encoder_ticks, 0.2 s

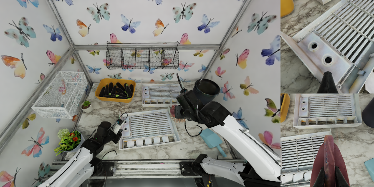R joints 37 70 80 -70 21 32, 256 -185 267, 58 1 -81, 0 -100 -1, 17. L joints -24 45 16 -15 11 11, 213 175 71, 56 -46 -69, -63 -77 0, 0. Camera -53 42 802, 63 0 -77, -1 -100 0
2469,2845,2958,1250,2283,2408,17,1778,2565,2231,1875,2173,2168,0

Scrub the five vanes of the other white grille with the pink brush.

2592,2843,2927,1224,2349,2543,0,1778,2566,2230,1857,2167,2167,0
